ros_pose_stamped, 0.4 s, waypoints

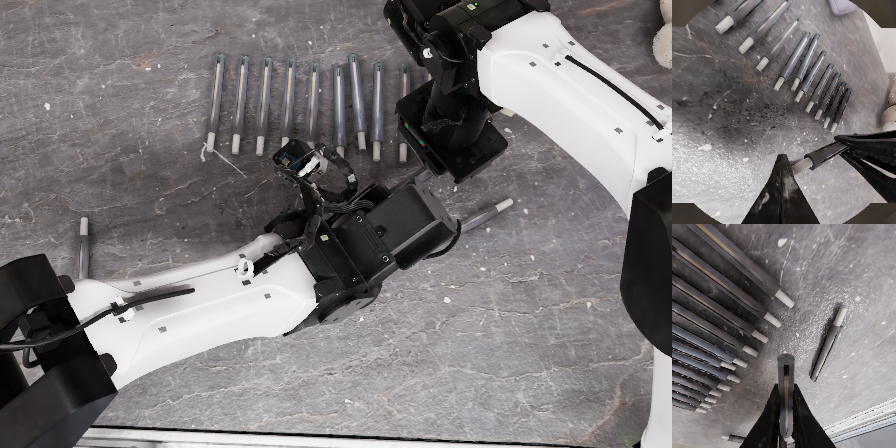R 343 -104 78, -3 4 -100, -81 -59 0, 13. L 286 -28 70, 58 -14 -80, 46 -75 47, 0. Camera 6 13 838, 33 -1 -94, -2 -100 0
right_pose: {position: {x: 0.3428, y: -0.1035, z: 0.0776}, orientation: {x: -0.891, y: 0.454, z: 0.024, w: 0.010}}
right_gripper: {position: 0.0129}
left_pose: {position: {x: 0.2861, y: -0.0285, z: 0.0696}, orientation: {x: 0.897, y: 0.309, z: 0.267, w: 0.172}}
left_gripper: {position: 0.0000}

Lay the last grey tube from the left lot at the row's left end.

right_pose: {position: {x: 0.3914, y: -0.1440, z: 0.0763}, orientation: {x: -0.951, y: 0.309, z: 0.004, w: -0.002}}
right_gripper: {position: 0.0000}
left_pose: {position: {x: 0.2541, y: 0.1053, z: 0.0739}, orientation: {x: 0.965, y: 0.030, z: 0.248, w: 0.075}}
left_gripper: {position: 0.0400}
